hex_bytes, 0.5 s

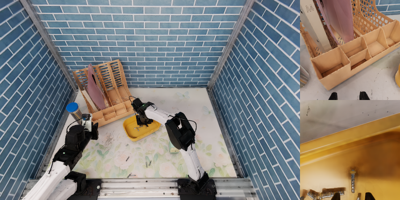R -34 860 505, -4 97 26, 98 -1 21, 30. L -314 722 409, 8 42 90, 100 1 -9, 22. Camera 901, 0 77 63, 100 -1 0

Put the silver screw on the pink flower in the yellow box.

7069355DB81885A7DAAF26F49F369874C658878C3D
